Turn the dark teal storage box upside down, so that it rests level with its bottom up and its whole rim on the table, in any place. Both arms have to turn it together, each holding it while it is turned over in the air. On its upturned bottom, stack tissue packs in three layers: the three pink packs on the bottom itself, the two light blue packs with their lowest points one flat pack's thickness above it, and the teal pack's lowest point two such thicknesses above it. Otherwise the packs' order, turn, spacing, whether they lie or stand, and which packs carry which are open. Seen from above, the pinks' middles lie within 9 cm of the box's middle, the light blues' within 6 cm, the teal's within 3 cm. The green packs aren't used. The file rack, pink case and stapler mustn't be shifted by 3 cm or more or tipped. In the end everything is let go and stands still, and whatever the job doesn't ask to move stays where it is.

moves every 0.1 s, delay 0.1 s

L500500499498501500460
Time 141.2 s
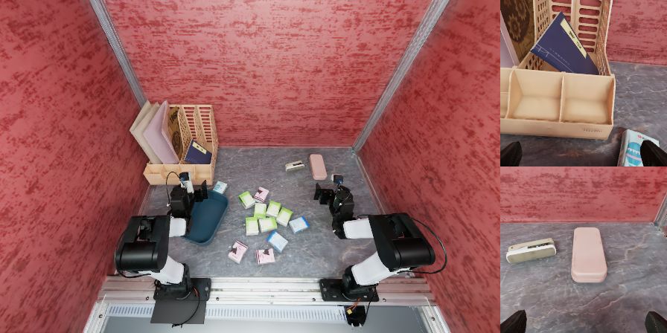C550 R589691383509532594599493492090 L440690384501529596600496500091

L499499498495502501460
L500498496493503501479
L500491496492504502500
L499488497491505502500
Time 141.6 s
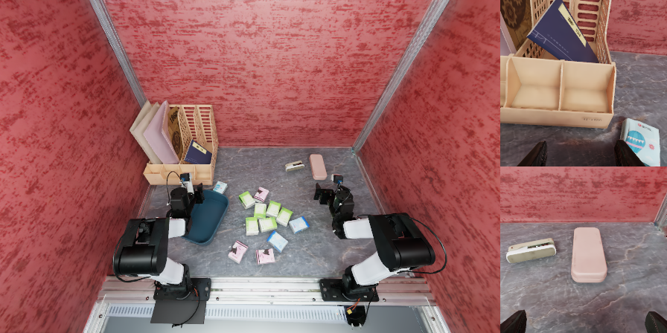C550 R589691383509532594599493492090 L440693383502536593600496499051

L499491497489506502500
L500496495487506502500
L501500492486507502500
L501499491485507502500
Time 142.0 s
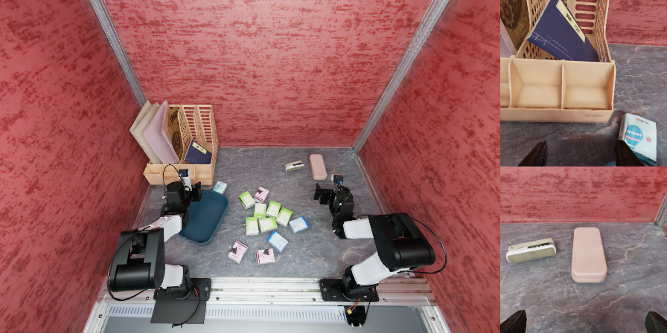C550 R589691383509532594599493492090 L439690382505545589600498496051

L500497491485507502500
L501495491485507502500
L501495489484508502500
L501496487483508502500
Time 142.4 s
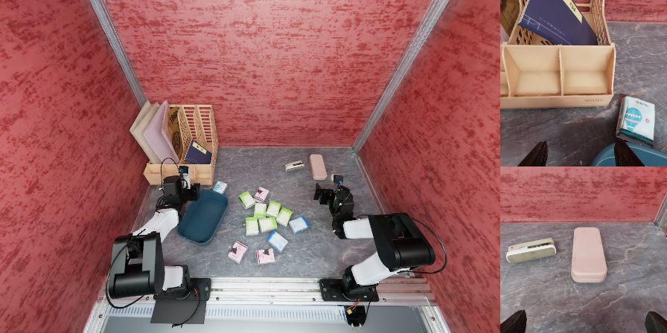C550 R589691383509532594599493492090 L439690380508558581600499491051

L500496486483508502500
L501497486482508502500
L501500485481508502500
L501503484480509502500
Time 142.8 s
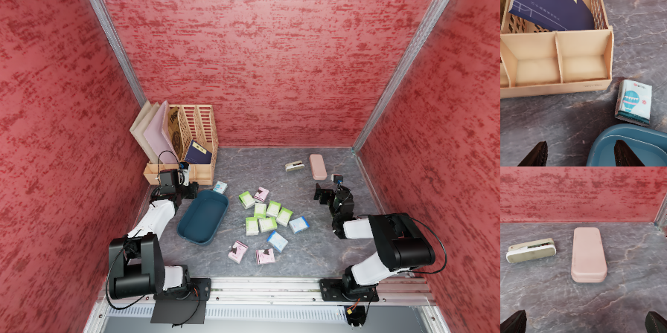C550 R589691383509532594599493492090 L438688378510570570599500485051

L500506482478509501500
L500506481477509501500
L500504481477509501500
L501504479476509501500
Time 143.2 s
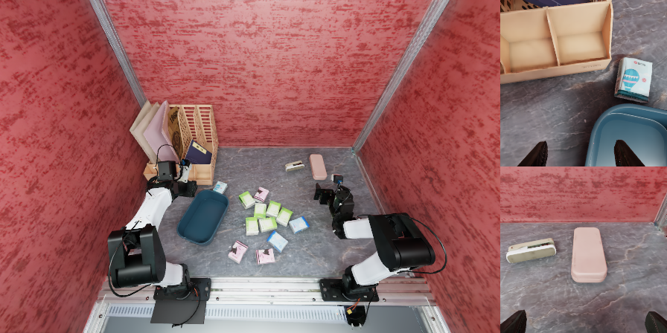C550 R589691383509532594599493492090 L437688375512584553597500478051

L500504478475509501500
L499504476474509502500
L498505475473509503500
L497505473472509503500
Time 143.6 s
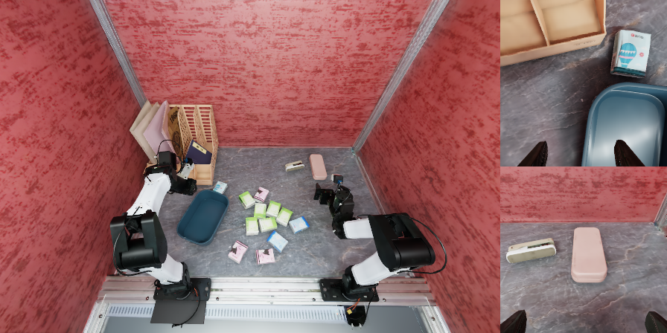C550 R589691383509532594599493492090 L436689372514594532595496470051

L497505471471510503500
L498504474477508502500
L499503474479507502500
L499501475479507502500
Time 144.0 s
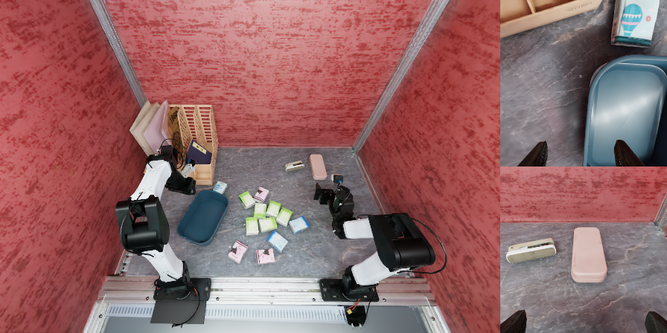C550 R589691383509532594599493492090 L435690368513598513593493465051

L499500479479507502500
L498501479478507502500
L499501477477507502500
L500500477480506502500
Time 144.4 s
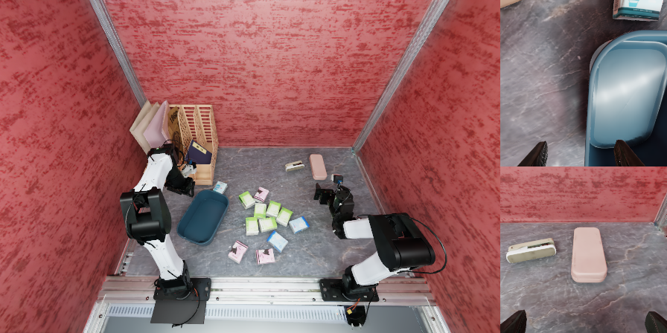C550 R589691383509532594599493492090 L433691366510599496592489462051

L502499480486505501500
L502497482490503500500
L502496487493502500500
L502496490494502500500
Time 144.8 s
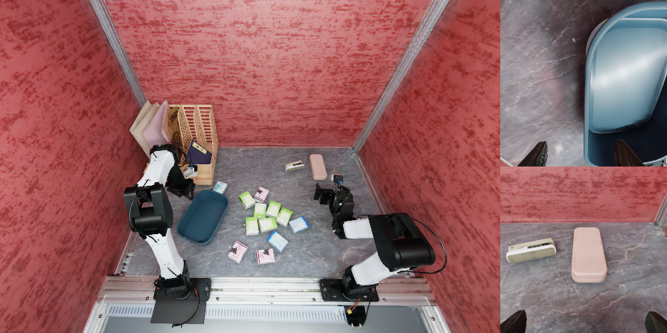C550 R589691383509532594599493492090 L433692363508599485591486460051

L502496491495502500500
L503497492495502500500
L502498493496501499500
L502499495497501499500
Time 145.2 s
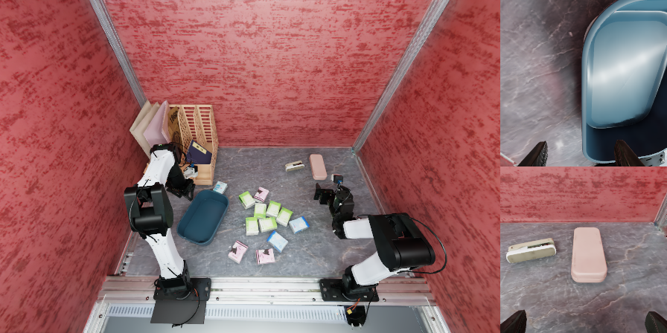C550 R589691383509532594599493492090 L433691361508598483590486459051

L501500497
hold
hold
hold
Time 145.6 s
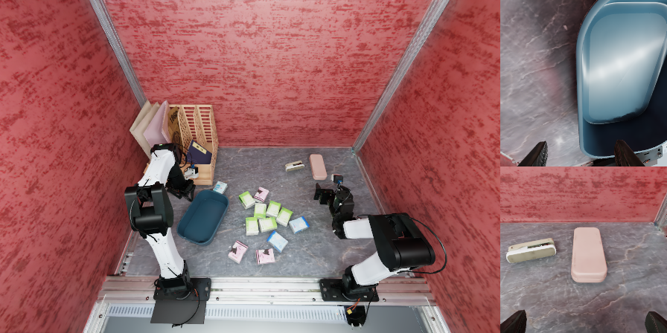C550 R589691383509532594599493492090 L434691360508598481590484459051

hold
R496498500499498502500 L500514496
R493496499498497503500 L500529491
R491494499498496504500 L500535489
R485487500497493507500 L501536493503500500500
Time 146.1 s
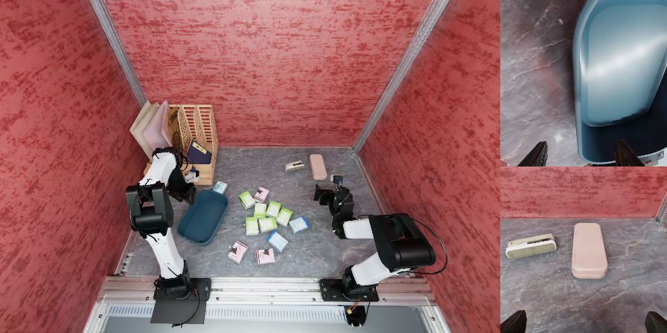C550 R589693382509535593600493493090 L434697357509597476589482459051

R478482500496491510500 L501534501507500501500
R481484501497492509500 L501523504508500501500
R476486499495490511500 L500516506508499501500
R472490497492488512500 L500511508508499501500
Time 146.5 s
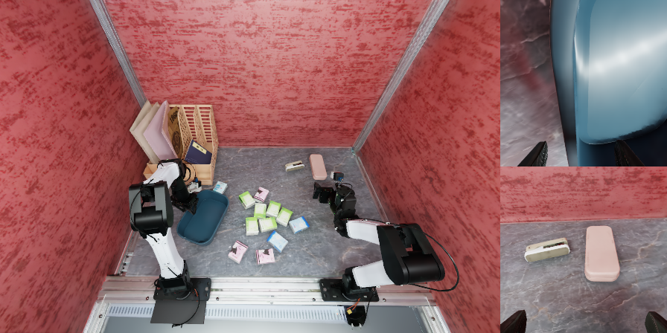C550 R585688382501537593600500499090 L434708354509596475589481459051

R464485496490485515500 L501508505506499501500
R459479495490483517500 L501504503505499501500
R456480493488482519500 L501500503504499501460
R456484491486481519500 L501498502503499501460
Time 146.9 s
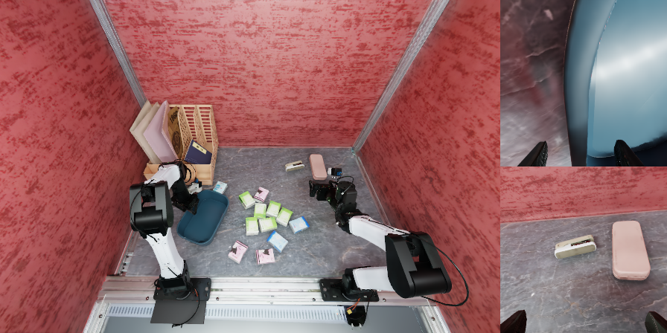C550 R577683382484543589598514511090 L434711355508597478589483458041

R455487488485481519500 L501498500503499500469
R454487487485480519500 L501497500503499500489
R452485485486480520500 L500497500502499500495
R452484485487480520500 L500497500502499500495
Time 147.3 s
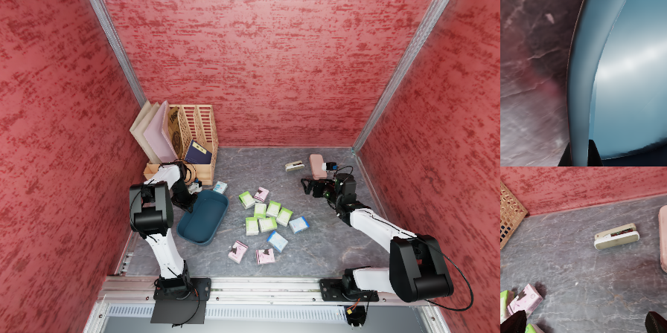C550 R565679381462549578591533524090 L435711355508598480589484458006

R451485485486480520500 L500497500501500500495
R451488485486480520500 L500497500
R451489484486481519500 L500485501
R451488483486481519500 L500472501
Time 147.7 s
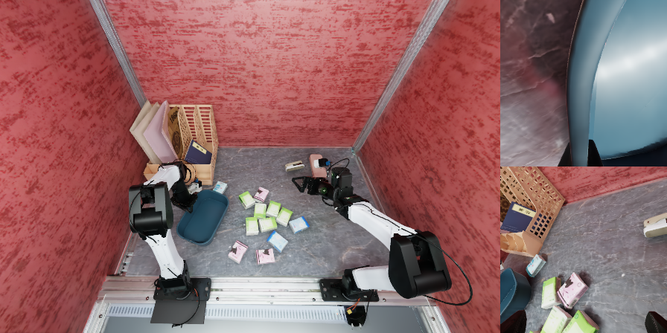C550 R552676378440549564578552534090 L434710355508598480590484458006

R455487484488482518500 L501458500501499500495
R459486486489484517500 L501448499501498499495
R464487488491485515500 L502449494499497499495
R462485488492485516500 L505451487499492497495
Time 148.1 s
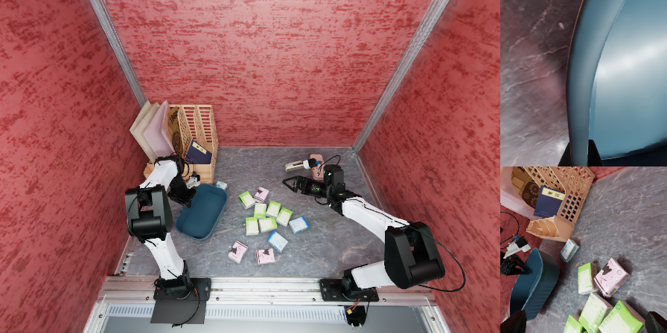C550 R540675373424546547563569536090 L434700358507599485590487458006

R460483489493485517500 L507453482499487496495
R465482490495487515500 L508461482499487495495
R462481489495485516500 L510463484501483494495
R459480488495484518500 L510467484503480493495
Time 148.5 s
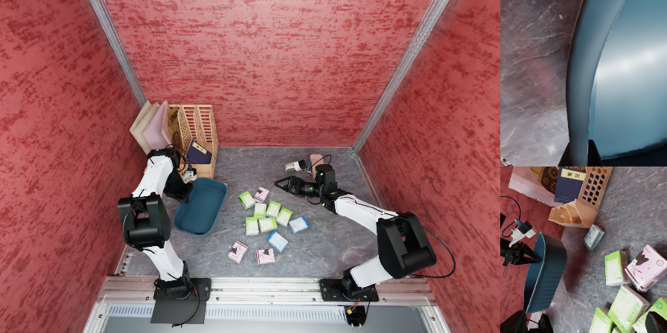C550 R529675370414539533549580534090 L436687355510599488593487466006

R454482487494483519500 L511467483504476492495
R454483485493483519500 L511466483505475492495
R458481486494484518500 L512470483504476491495
R462478487496485518500 L512474484502477491495
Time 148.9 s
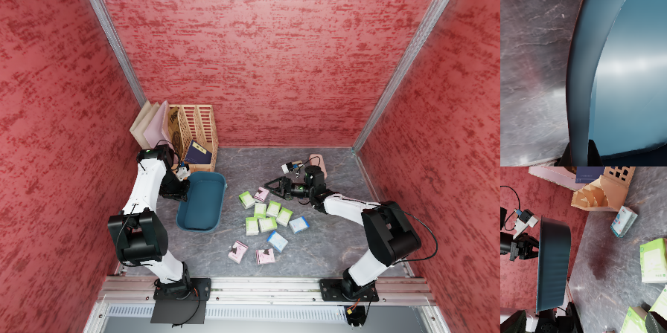C550 R517676366405528517532590530090 L438676351515599499598485485006

R465478488497486517500 L509485490500483492495
R467480488498487516500 L506493495499489494495
R469482488498488515500 L504499498498494496495
R470482488498489514500 L502500500499496497495
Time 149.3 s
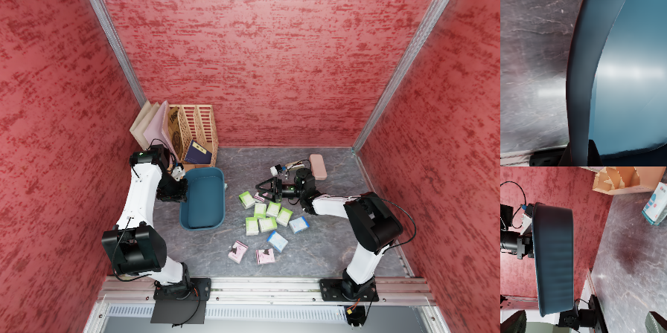C550 R506675363401515504516596525090 L440671347519598503598481500006

R471483488498489514500 L502500500499498497495
R472484489498489514500 L502499501500499497495
R481485492500492511500
R483485492500493510500
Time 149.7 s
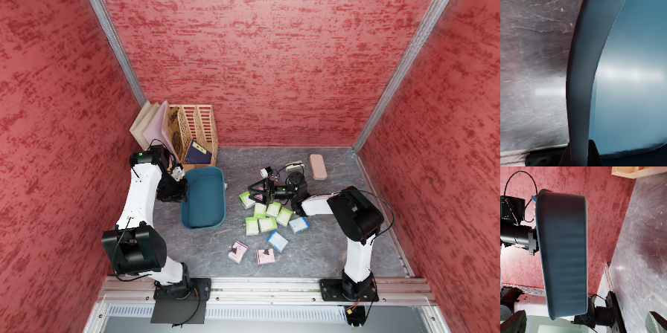C550 R498674360400504494503598520090 L441671347521598503598479502006

R485485491501493509500
R483487492501493509500
R486492492501494507500
R489493493500495506500
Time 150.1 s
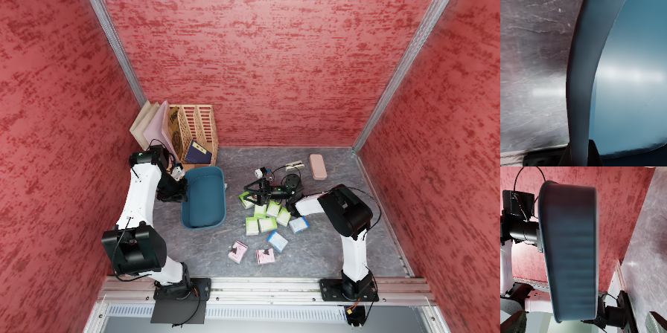C550 R493673358401496488494598517090 L441671347522597504597478502006

R490492494501495505500
R489492494501495505500
R489494494500495505500
R489496493500495505500
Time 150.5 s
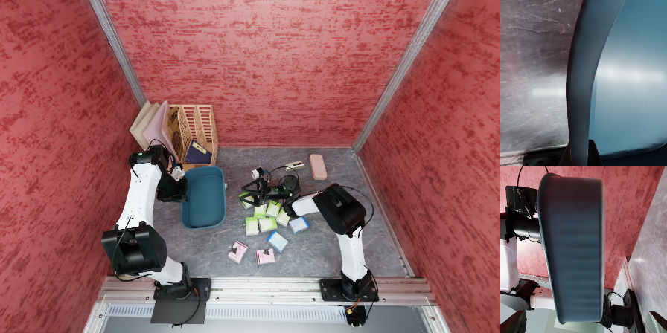C550 R490671357402492484490598515090 L441671347522597504597478502006

R492497494500496504500
R494497495501498503500
R496495496502498503500
R497496497502499502500
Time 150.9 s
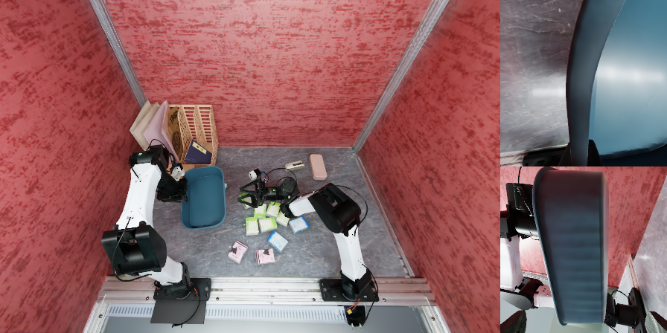C550 R489672356402490482488598513090 L441671347522597504597478502006

R497497498
R497498498
R497498499
R498499499
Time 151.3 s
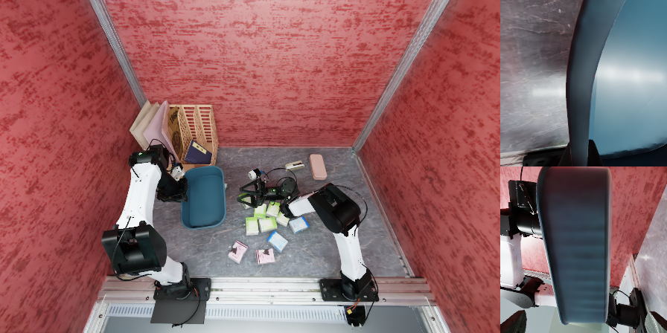C550 R489671356402489482487598514090 L441671348522597504597478502006

hold
hold
hold
R487497498501500501500
R477494496502500502500
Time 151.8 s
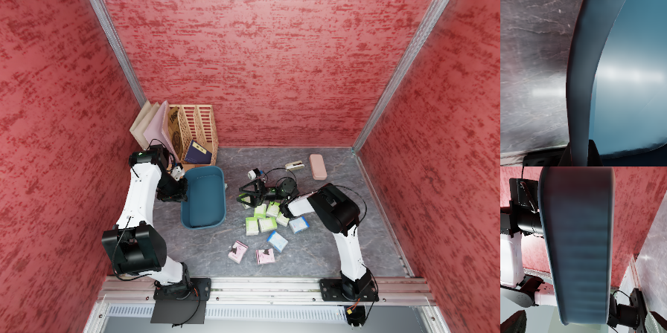C550 R488670356402489481486598515090 L441671348522597504597478502006

R471492496502501503500
R475494498502502502500
R481498503500504501500
R485501506499504499500
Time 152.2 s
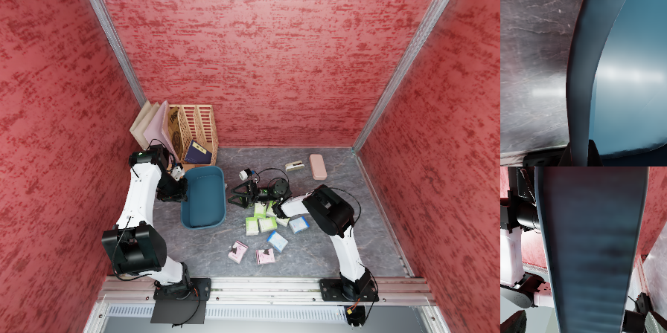C550 R480667352404486478481597518090 L441671348522597504597478502006

R486502506499504499500
R488503505499503499500
R489503504499503499500
R490503504499503498500
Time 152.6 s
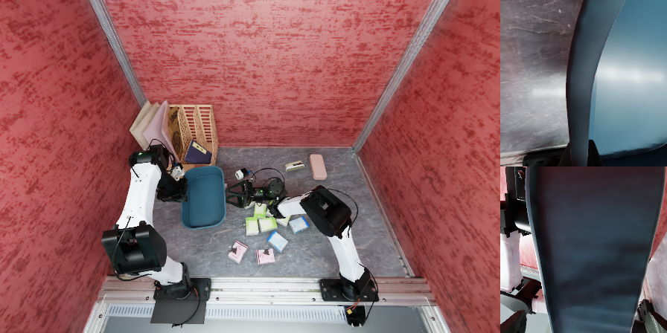C550 R476666352403485479481597518090 L441671348522597504597478502006

R493503505499503498500
R493502504
R493502504
R494502504
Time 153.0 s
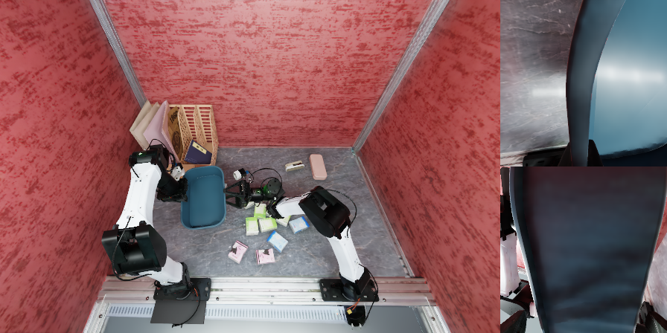C550 R473666352403485480482597517090 L441671348522597504597478502006

R496502504
R498503504
R499504505
R499503504
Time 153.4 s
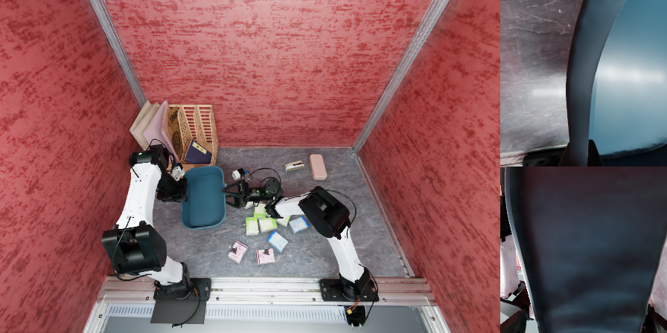C550 R472666352403485480482597517090 L441671348522597504597478502006

R499503504
R499503504500502499469
R499502503500501500469
R500500502501500500484
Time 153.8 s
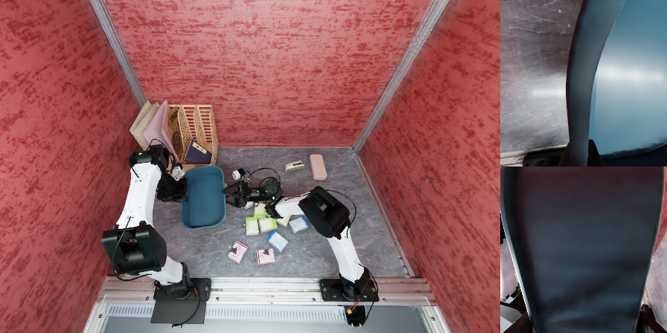C550 R472667353403486481483597517071 L441671348522597504597478502006

R500500501500500500488
R500500501500500500488
R500500501500500500488
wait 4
R501495503505501501490 L501495502504500501495
R502490506510502502490 L501489506509501502495
R503482508517502504490 L502481510517501504495
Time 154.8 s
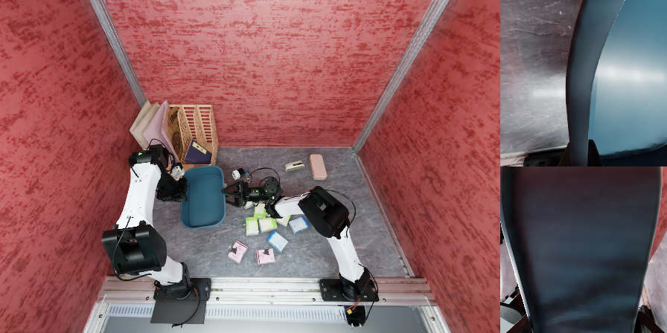C550 R472667353403486481483597519071 L440670348522597505598478502006

R504475509524503505490 L503472513523501505495
R505471509528503506490 L504468513527502506495
R507471509529503505490 L506469513527502505495
R508472508528504504490 L508471511527502503495
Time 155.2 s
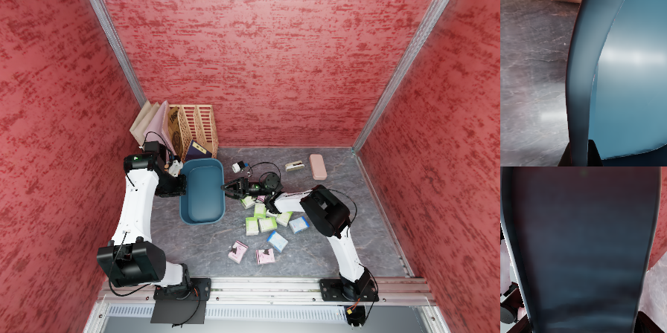C550 R472660356403485480478589539071 L440663352516595526599484496006

R508472508529504503490 L508471511527503503495
R508471507529504503490 L508471510528503503495
R508470507530505503490 L509470510529503503495
R509471506530505503490 L509470509529503503495
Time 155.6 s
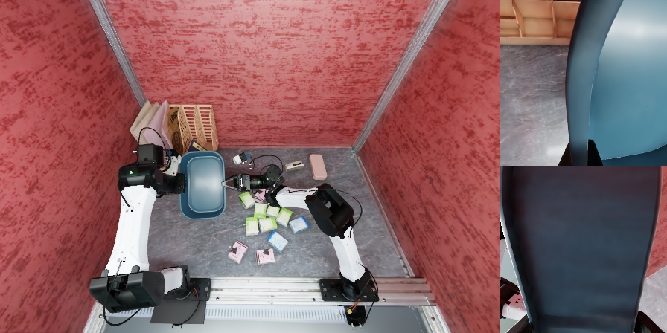C550 R473652357403487478475572565071 L441654355513584553599491490006

R509470506530505504490 L509469509529503502495
R508469505530506504490 L509469508530504502495
R509468505531506504490 L509468507530504502495
R510467503531506504490 L510467506531504502495
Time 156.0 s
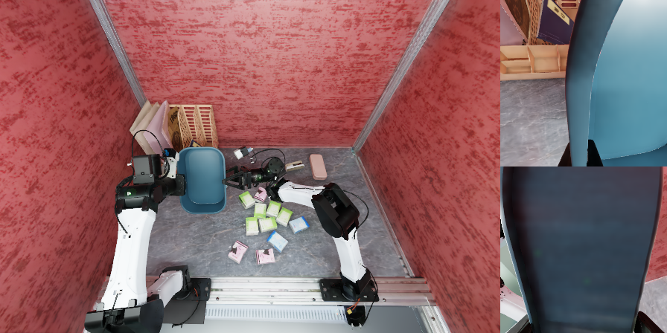C550 R474647357403490476474554580071 L442648356511570570599497488006

R510465503532506505490 L511465506532504502495
R510464502532506505490 L511465505532505502495
R510464501531507505490 L510464503531504502495
R510464500531507505490 L511464502531505502495
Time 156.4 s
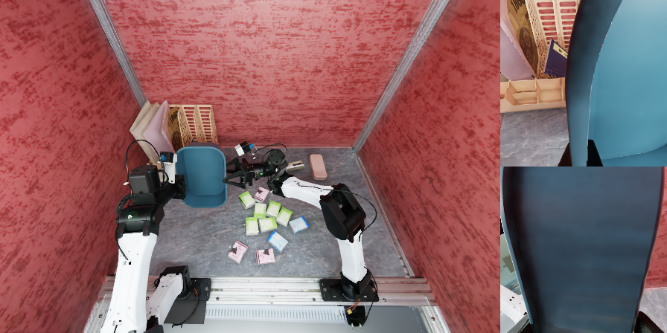C550 R475640356403495475474527593071 L443641356510547588599504487006

R510463499531507506490 L511463500531505502495
R509463497531506506490 L510463498531504502495
R510462496531506506490 L511463497531504502495
R510462494531506506490 L511462495532504503495
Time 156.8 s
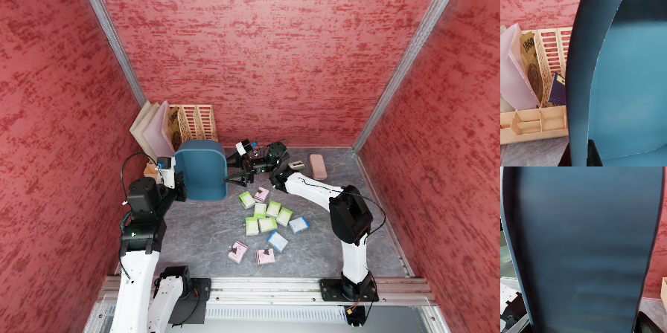C550 R476635355403498475475506597071 L444635355510527596599509487006

R510461493531506506490 L511462493532504503495
R509461491531505506490 L510462490532504503495
R509460489531505507490 L510461488532503503495
R509460487531504507490 L510461485532503503495
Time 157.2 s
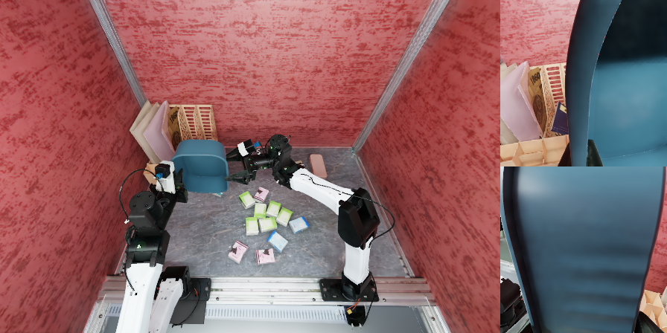C550 R478629353403503476476479595071 L446628353511500599598515489006

R510459486532504507490 L510460483532503503495
R510459485532504507490 L510460480533503503495
R510459483532504507490 L510459477533503503495
R510461482531504507490 L510461475533502504495
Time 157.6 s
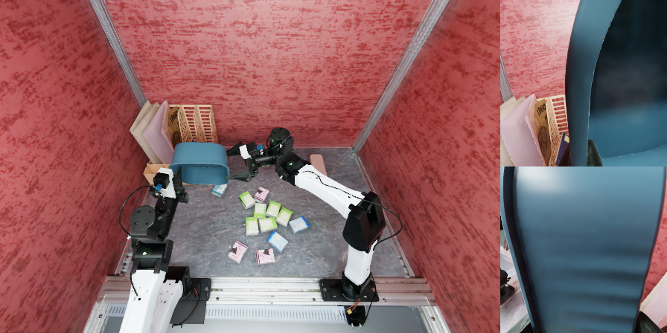C550 R479623350403506477477455587071 L447621350512476596598520493006

R510461480531503507490 L510461472533502504495
R509462478531503508490 L509463470532501504495
R508463477530503507490 L509464468532501503495
R508464476530502507490 L508465466531501503495
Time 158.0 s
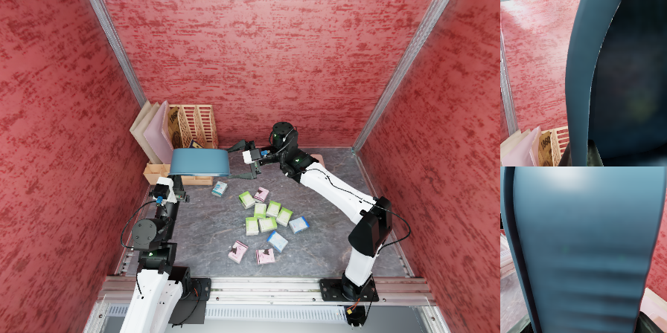C550 R481617346403508479479437575071 L449615346513456589597524498006

R507465475529502507490 L507467465531501503495
R507467474528502507490 L507469465530501504495
R507469474528502507490 L508471464530501504495
R507469473528501507490 L507472462530500504495
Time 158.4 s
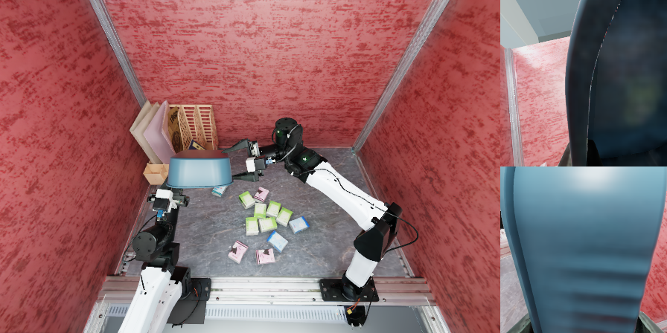C550 R482611340402509480481420558071 L451608339514437576596527505006

R506469471528501507490 L507473460530500504495
R506471470528500507490 L507474458529500504495
R506472469527500507490 L507476457529499504495
R505475472524500506490 L506480461525499503495
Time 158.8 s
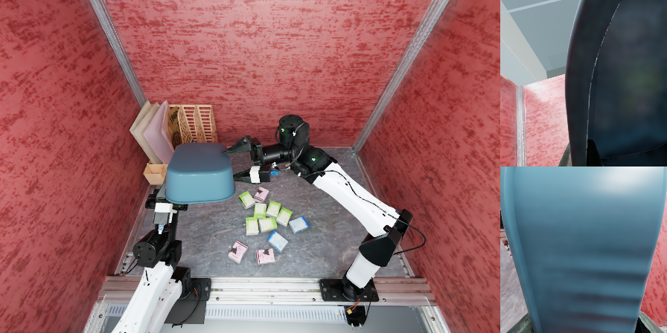C550 R484605334402509481484408536071 L452600332517421559595530513006

R504480476520500506490 L505485465522500503495
R502485483514501504490 L503491474515500502495
R501489488509501503490 L502496481510501501495
R500492493505501503490 L501499486506502500535
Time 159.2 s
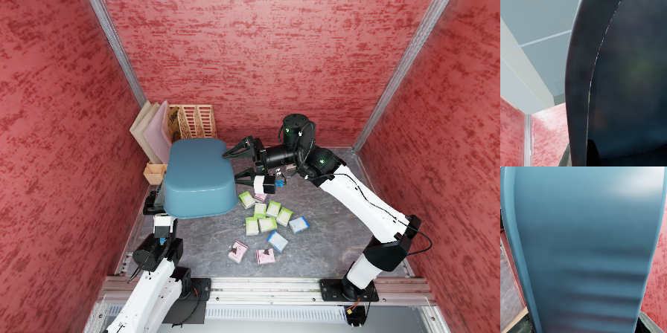C550 R485601328402509481487403519071 L453596324518412544593530520006

R501494495503502502490 L501500490504502500535
R501494495 L500501492503502499524
R503494494 L499502494502502498500
R503494492 L499503496
